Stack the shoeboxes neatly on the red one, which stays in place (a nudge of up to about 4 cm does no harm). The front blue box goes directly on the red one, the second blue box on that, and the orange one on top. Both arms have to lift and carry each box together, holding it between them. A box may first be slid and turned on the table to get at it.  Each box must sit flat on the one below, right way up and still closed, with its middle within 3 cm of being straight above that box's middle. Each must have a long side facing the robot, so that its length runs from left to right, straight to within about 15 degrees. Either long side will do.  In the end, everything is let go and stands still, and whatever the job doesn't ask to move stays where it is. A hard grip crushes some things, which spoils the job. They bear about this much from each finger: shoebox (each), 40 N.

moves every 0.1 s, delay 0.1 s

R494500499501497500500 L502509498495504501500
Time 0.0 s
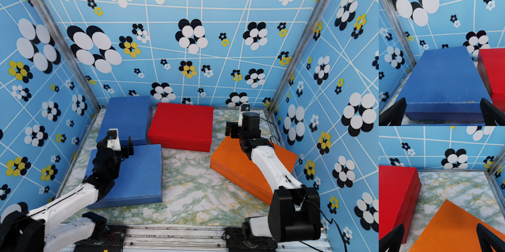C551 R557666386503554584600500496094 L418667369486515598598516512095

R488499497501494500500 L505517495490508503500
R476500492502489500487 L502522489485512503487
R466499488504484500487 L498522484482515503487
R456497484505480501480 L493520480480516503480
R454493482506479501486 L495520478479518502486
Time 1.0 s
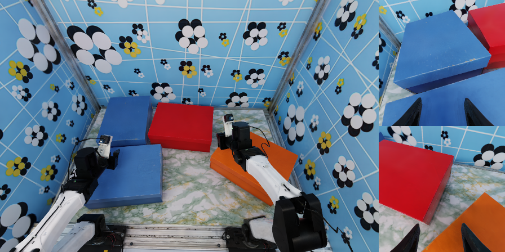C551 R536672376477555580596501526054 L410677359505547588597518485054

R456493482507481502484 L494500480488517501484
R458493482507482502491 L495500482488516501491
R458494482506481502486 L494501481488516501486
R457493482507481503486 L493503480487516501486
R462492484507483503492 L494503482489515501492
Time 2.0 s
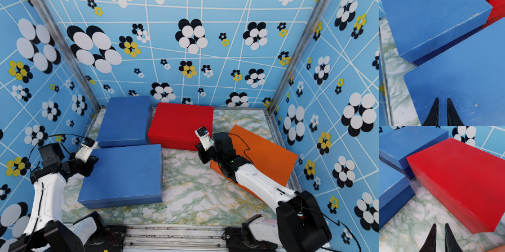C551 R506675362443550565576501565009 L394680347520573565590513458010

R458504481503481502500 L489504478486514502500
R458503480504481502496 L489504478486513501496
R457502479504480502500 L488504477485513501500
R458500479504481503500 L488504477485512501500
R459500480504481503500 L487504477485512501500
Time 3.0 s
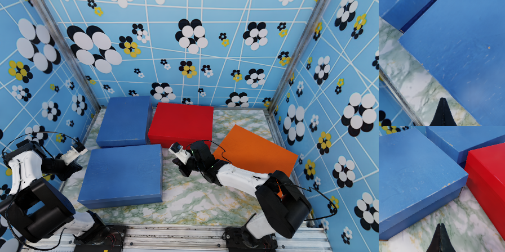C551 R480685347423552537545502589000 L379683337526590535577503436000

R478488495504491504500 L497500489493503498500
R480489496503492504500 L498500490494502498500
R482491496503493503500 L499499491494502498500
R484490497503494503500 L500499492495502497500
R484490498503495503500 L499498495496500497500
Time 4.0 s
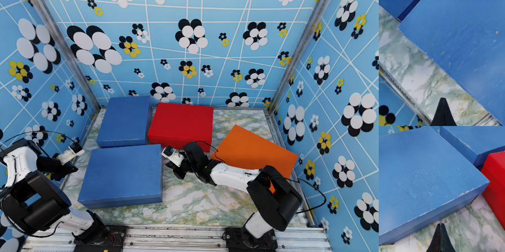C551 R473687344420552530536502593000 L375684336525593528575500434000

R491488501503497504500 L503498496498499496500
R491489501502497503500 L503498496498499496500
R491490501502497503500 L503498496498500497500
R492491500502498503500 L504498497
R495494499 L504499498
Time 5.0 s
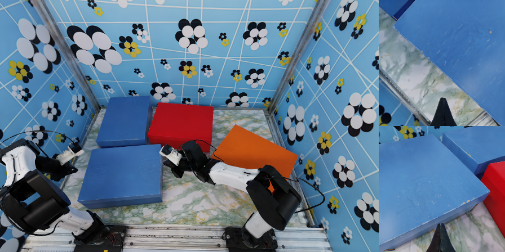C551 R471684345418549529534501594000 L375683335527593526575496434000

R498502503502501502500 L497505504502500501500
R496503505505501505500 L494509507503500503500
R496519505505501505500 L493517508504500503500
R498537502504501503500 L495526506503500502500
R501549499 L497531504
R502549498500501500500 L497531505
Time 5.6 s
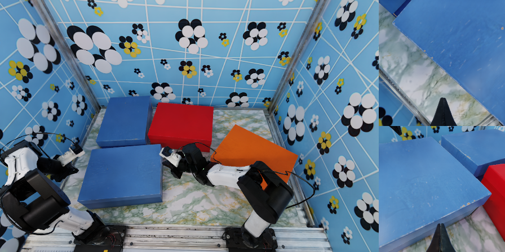C551 R469690346416544531534499594000 L374688336526593528575499434000

R502533499 L496524505503500502500
R502528500501502501500 L498525504502499501500
R503530500500502500500 L500527503
R501530498498503498500 L507525501500498499500
R500529495496503496500 L513519501500498497500
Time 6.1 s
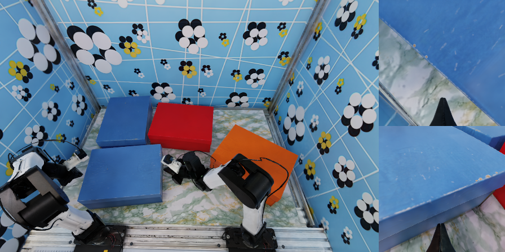C551 R469704346416545531534499594000 L374697336526593527575498434000

R493514492497501498500 L522509500499498495500
R488504491498499501500 L531503499499499492500
R482492490501495505500 L539497496500501487500
R479483489503493508500 L545493494500502483500
R483480487504491509500 L551492495503503478500
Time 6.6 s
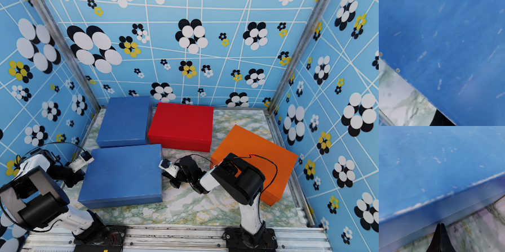C551 R466709343416547528532500595000 L379701335529592526576495435000

R486477484505489509500 L560492496506504473500
R499479483505489509500 L568491498511504469500
R511480480505489508500 L575489498514505464500
R521482477503489507500 L579489496514505461500
R523482475502488506500 L576488496513505462500
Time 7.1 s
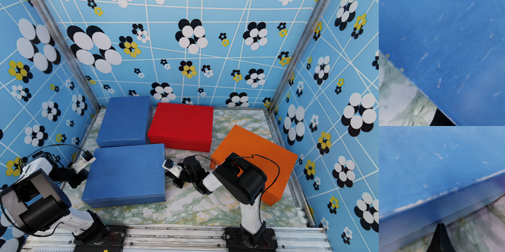C551 R472710343417547529533499594000 L385701337538585536575495434000

R525485478502489505500 L565491499513505466500
R527489480501491504500 L557494501513505471500
R516488482501491504500 L546494501510505476500
R517490483501492504500 L543500503510504478500
R521492483500492503500 L541506504510504478500
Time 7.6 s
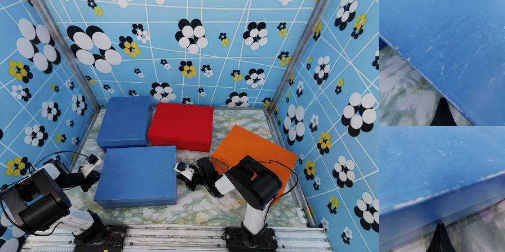C551 R485710340417548527531500595000 L399702338558568544569487429000

R529492482500493503500 L549513501510505474500
R532492481500493503500 L552516500508505471500
R527490482501492504500 L551511495504505470500
R521487482502491506500 L550505490500505470500
R504479481504488509500 L545495483494504473500
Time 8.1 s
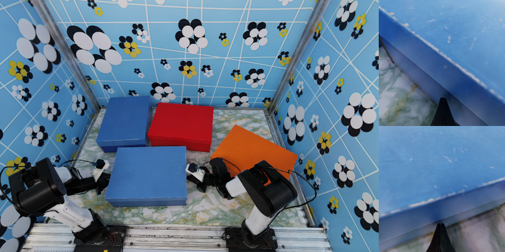C551 R497708338416547528531500595000 L412708339575547545561476424000

R490472479505485512500 L543490476488503475500
R482473478504484512500 L538489474487503479500
R479473477503483512500 L538488473486503480500
R480471477502483511500 L537484474486503480500
R480469476501484510500 L537480474486503479500
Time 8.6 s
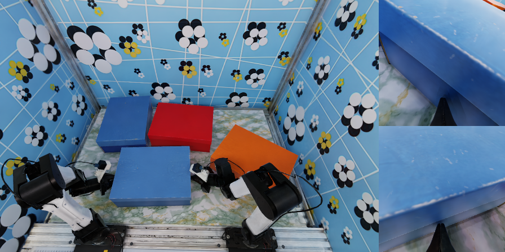C551 R500708338416547529532499595000 L415709339580541545558471424000

R480461477502483511500 L536472475486503479500
R478453479504483512500 L535465476487503479500
R477451482507483513500 L533467478488502480500
R475451486509483514500 L532473479489502481500
R474453488509483515500 L531479479489502481500
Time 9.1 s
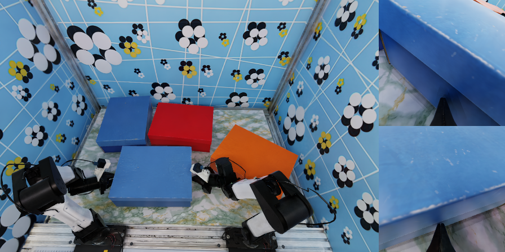C551 R501705336417549527532502595000 L417704338580540544557469424000

R474454489510483515500 L531482479489503482500
R473452489511483516500 L530482480490503482500
R473451490512483516500 L530482480491503483500
R473452489511483516500 L530483480491503483500
R473453489511483515500 L530483480491503483500
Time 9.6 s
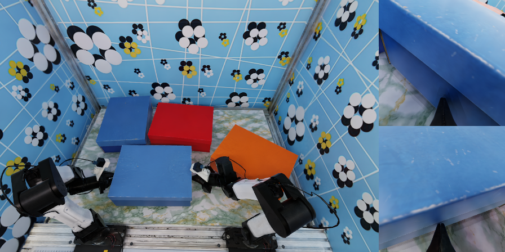C551 R501704336417549527532501595000 L416703338580540544557469424000

R474455489511483515500 L531484479490503482500
R474455488510483515500 L531485479490503482500
R474456488510483515500 L531485479490503482500
R474457488510483515500 L531485479490503482500
R474457488510483515500 L531485479490503482500
R474457488510483515500 L531485479490503482500
R475456484507483515500 L532479477488503481500
R476455481504482515500 L534474474487504480500
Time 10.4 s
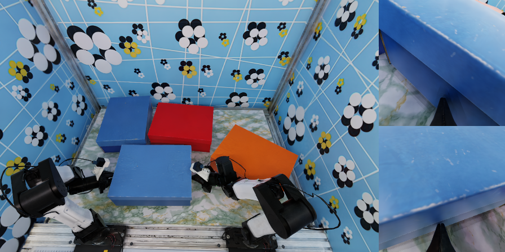C551 R501703336417549527532501595000 L416703338580540544557470424000

R479447478502482516500 L534462476486504478500
R481440477501482517500 L535454478485504477500
R488430476502483519500 L538444483486505477500
R495426475502483519500 L541439485488506478500
R503426474502485519500 L546439488490508479500
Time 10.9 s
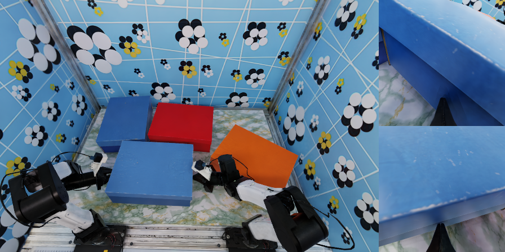C551 R503694333414545525530506595000 L419690340583537541553467422000

R508429473501485518500 L548442491491508480500
R512434475502486517500 L551445493492510481500
R513437477503486516500 L551447495493511482500
R509442487506486516500 L549452503496513483500
R505445496508486516500 L547456509497515483500
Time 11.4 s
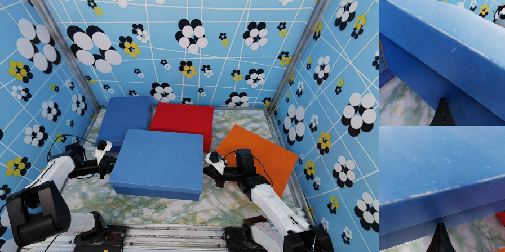C551 R513678334412536530535507593000 L429675343588534535545467417000

R498455506508485515500 L543465517498515483500
R493463514508484514500 L540472521498515484500
R488470510508483513500 L536479515497514484500
R486473512508483513500 L536480516498515485500
R484473515508482513500 L538480518499516485500
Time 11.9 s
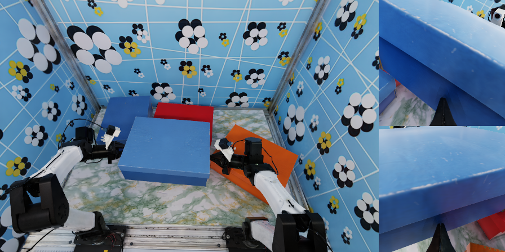C551 R520672347411530535539508592000 L436670357590531529539465415000

R483473513507483512500 L538481515499517486500
R482474515507483512500 L540482515499517486500
R481475514506483512500 L543481515499517486500
R481476512505483511500 L544481511500517486500
R480478514504483511500 L546482513499518486500
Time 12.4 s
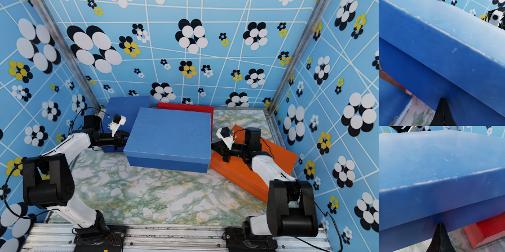C551 R522672363410527536539508592000 L438671373592530526537464414000

R478479514503483511500 L548482514499518487500
R476481510503483510500 L549482511499518487500
R477484511502484509500 L550483511499518488500
R476484512501484509500 L551484513499517489500
R476485512500484509500 L551484513500517489500
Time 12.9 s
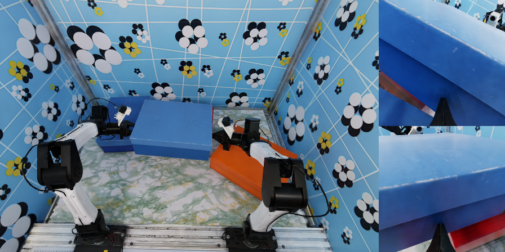C551 R524672376410525537540508591000 L440671387592529525535462414000

R476487514499485508500 L551487513499516490500
R476488515498486508500 L552488515498516490500
R475488512498486508500 L552488513499515491500
R475489513498486508500 L552489513498515491500
R475490511497486507500 L552489511498514492500
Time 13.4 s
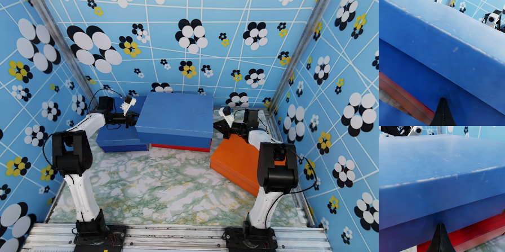C551 R527673394411524538541508591000 L443672404593528524533460415000

R474490510498486507500 L552488511499514492500
R473490499497486507500 L551489500498514493500
R472491494497486507500 L550489496499514493500
R471491493497486507500 L550489495500514494500
R471490494498486507500 L550489496501514494500
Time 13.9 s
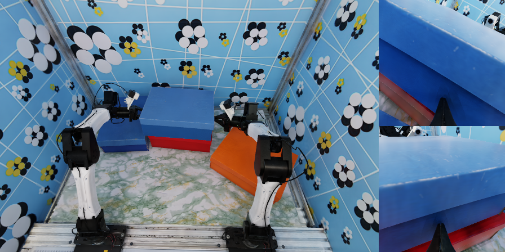C551 R529673403411524539542508591000 L444672413593527523533459415000

R471491493498486507500 L550490494501514494500
R471491490498486507500 L550491491501514494500
R470491487498486507500 L549491488501514494500
R470490487499486506500 L549490488502514494500
R470489487499486506500 L549488488504514494500
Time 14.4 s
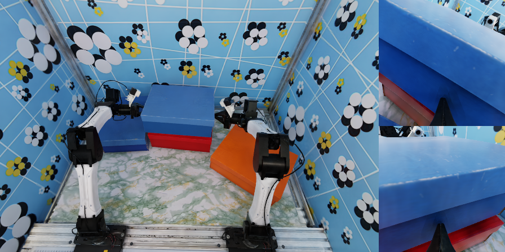C551 R529673407411523539542507591000 L445673418594526523533459415000

R470488489500486506500 L550487489505515494500
R470489487500486506500 L550487489506515494500
R470491484499486506500 L549487486505515494500
R469493482499486506500 L549488482504514494500
R469493481498486506500 L549487481504514494500
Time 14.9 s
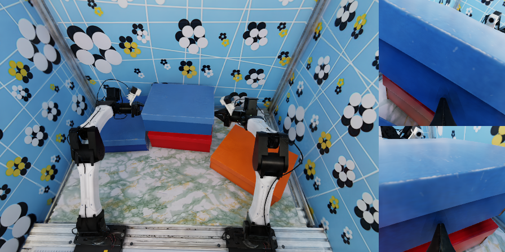C551 R530672410411523539542506591000 L445673420594526523532460414000

R469493481498486506500 L549487481504514494500
R469493481498486506500 L549487481504515495500
R469493482498486506500 L549487481504515495500
R470493482498486506500 L549487481504515495500
R469493482499486506500 L549488481504515494500
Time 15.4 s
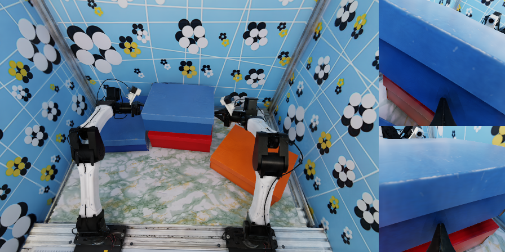C551 R530672410411523539541506591000 L445672420594526523532460414000

R469493481498486506500 L549489481504514494500
R469493481498487505500 L549489481504514494500
R469493481499487505500 L549490481504514494500
R469493481499487505500 L549488480504515495500
R470492481500487505500 L549489479505515494500
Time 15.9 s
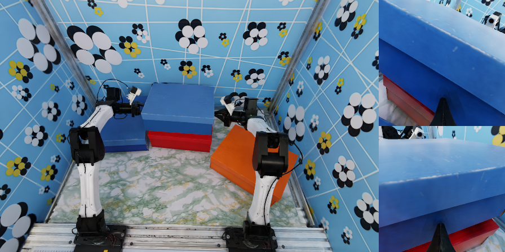C551 R530672410411522539541506591000 L445673421594526524533460414000

R471493481502488505500 L550489477506516494500
R473496476502489505500 L552493476506517494500
R476501471502490505500 L554495474506518494500
R476505467500491505500 L555500473506518494500
R476500467501491505500 L555506473504518494500
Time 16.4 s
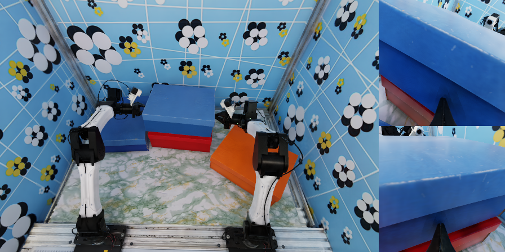C551 R530679407411523539542508590000 L447674420594526522531462413000

R474494472502491504500 L552511475502516495500
R473498476500490503500 L551512478501515495500
R476503481497492503500 L545515481500513496500
R479509483495493502500 L541517484500511497500
R487511484494495501500 L531516486499508499500
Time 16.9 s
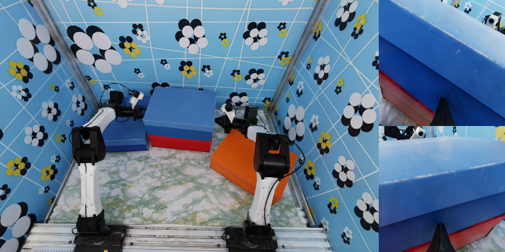C551 R531679405411521541543505590000 L447679419594527521530462413000

R494514485492497501500 L522516489499506500500
R502513485491498501500 L512516491498505501500
R509513484490498501500 L505515492497504501500
R511511484491499501500 L503513494496503501500
R513508487492499501500 L497509498
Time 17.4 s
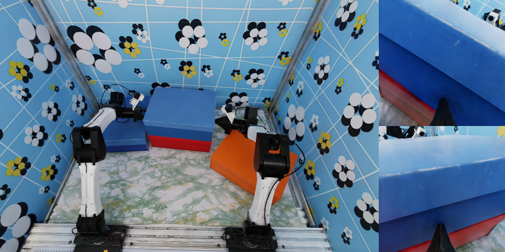C551 R531680404411522539542506591000 L447681418594528519529462412000

R515504490494501501500 L493504501500501500500
R515502491494501501500 L492502503
R513499493495501501500 L491502503501500500500
R511498493496500501500 L491502503
R510496495497501501500 L493502503502499499500
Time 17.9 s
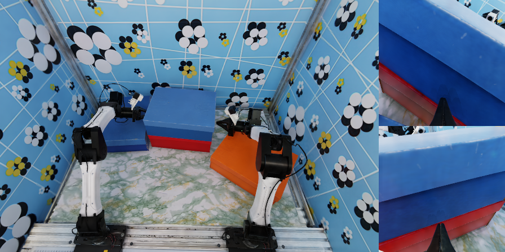C551 R536682403411523540543509590000 L445681418594529518529461413000

R509494497 L495502505
R509493498498502501500 L495502506503499499500
R508493498 L496500506503500499500
R507494497 L497500506503500499500
R506494497 L499501505503500499500
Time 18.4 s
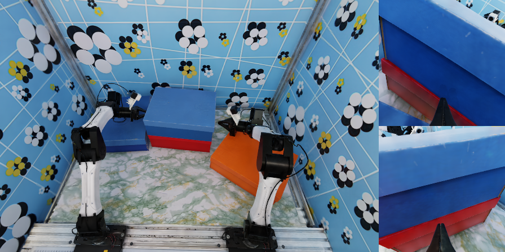C551 R538682403412523541544509590000 L443681419594529520530462413000

R505494497 L500503503
R504494496 L501503503
R504494496 L501503502
R504494496 L501503502
R503494496 L501504501
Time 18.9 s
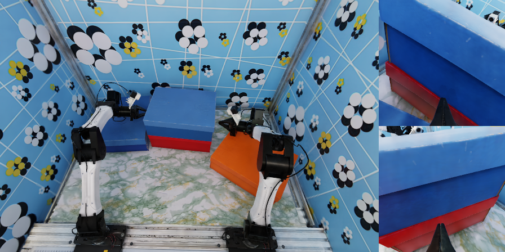C551 R538682403412524541544509589000 L442680420594529521531464412000

R502493497 L501504500
R500493497 L500504500
R499495498 L500503499
R499498499 L500501500
hold
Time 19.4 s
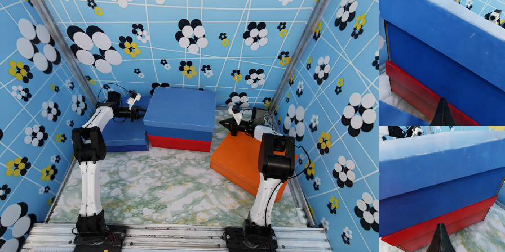C551 R539680402412523541544510589000 L442681420594528520530463412000

hold
hold
hold
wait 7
R502502497499502499500 L497497499500498500500
R504503494498504498500 L493496498499496500500
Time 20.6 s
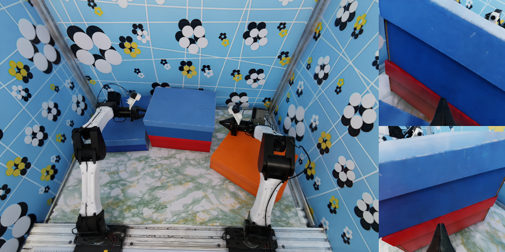C551 R539680402412523541544511589000 L442681420594528520530463412000

R506504482496507497500 L486494492496493499500
R510502474495510496500 L479488486494489500500
R512499468494512496500 L470486479489485500500
R514497467494513495500 L464484476488483500500
R513499473495512495500 L468483481490484501500
